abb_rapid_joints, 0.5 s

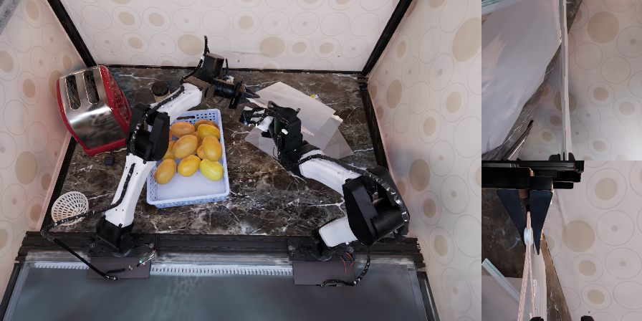R joints 28 81 40 25 16 -65, 398 -139 198, 93 20 -30, 35 -29 89, 23. L joints -27 147 124 -15 58 -80, 491 -99 137, -1 -95 -32, 39 -30 87, 4. Camera -180 -44 940, 46 -1 -89, 1 -100 2
T_ROB_R: MoveAbsJ [28.3,81.4,39.8,24.5,15.8,-64.9], vmax, fine, tool0;
T_ROB_R: g_MoveTo 23.0;
T_ROB_L: MoveAbsJ [-27.4,147.2,123.9,-14.5,58.4,-79.7], vmax, fine, tool0;
T_ROB_L: g_MoveTo 3.6;

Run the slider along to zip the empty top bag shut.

T_ROB_R: MoveAbsJ [29.0,88.8,39.9,31.6,10.4,-64.5], vmax, fine, tool0;
T_ROB_R: g_MoveTo 28.7;
T_ROB_L: MoveAbsJ [-27.3,147.0,123.5,-14.5,59.0,-79.5], vmax, fine, tool0;
T_ROB_L: g_MoveTo 0.0;
